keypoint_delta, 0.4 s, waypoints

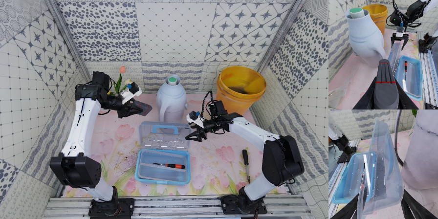R 122 715 435, -86 50 -1, 7 14 99, 60. L -110 554 460, 78 57 25, 30 1 -95, 26. Camera 885, 0 77 63, 100 0 0

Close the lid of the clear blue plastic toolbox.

R495481461501519539503478530 L500500500496500513504500487
